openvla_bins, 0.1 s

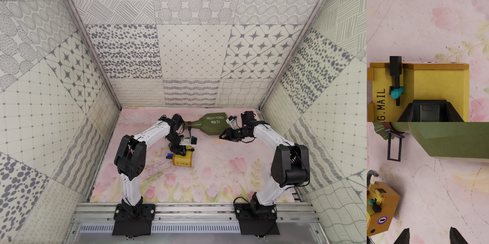R 244 95 900, -60 29 74, 80 24 55, 43. L 2 174 862, 44 71 55, -16 67 -73, 34. Camera 882, 0 -63 -77

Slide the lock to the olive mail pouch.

128 128 128 128 128 128 116 135 125 131 130 123 125 0
